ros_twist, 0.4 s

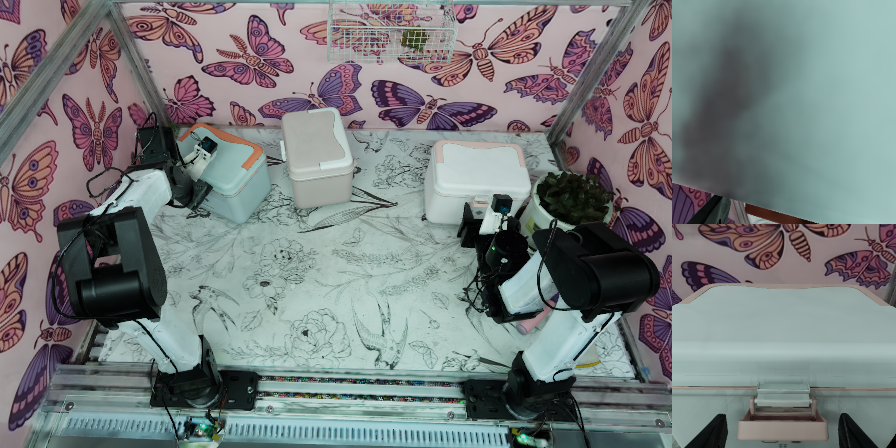R 381 -268 118, 99 -5 -10, -5 -100 1, 68. L 421 403 127, 60 13 -79, -39 -82 -43, 63. Camera -161 37 842, 56 3 -83, 4 -100 -1

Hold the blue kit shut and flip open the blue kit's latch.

right_twist: {linear: {x: -0.017, y: -0.003, z: 0.035}, angular: {x: -0.03, y: 0.13, z: -0.02}}
right_gripper: {position: 0.068}
left_twist: {linear: {x: 0.000, y: 0.001, z: 0.000}, angular: {x: 0.00, y: 0.00, z: 0.00}}
left_gripper: {position: 0.064}
